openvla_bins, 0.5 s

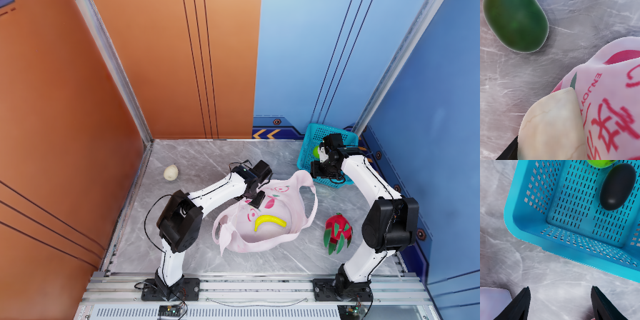R 340 61 920, 1 31 95, 100 4 -2, 61. L 46 166 897, 11 44 89, 87 40 -30, 60. Camera 905, 1 -63 -78

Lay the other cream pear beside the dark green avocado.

98 162 103 134 76 81 161 98 89 154 128 121 120 148
